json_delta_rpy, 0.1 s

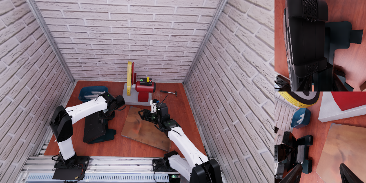R 273 -136 175, 55 63 -56, 16 -73 -67, 64. L 264 136 128, 14 37 -92, 22 -92 -34, 33. Camera -132 -80 887, 65 -1 -76, 2 -100 3

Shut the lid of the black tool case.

{"right": {"grip": 0.70}, "left": {"position": {"x": 2.3, "y": -4.8, "z": -10.4}, "rotation": {"roll": 1.1, "pitch": 1.1, "yaw": 0.4}, "grip": 0.36}}
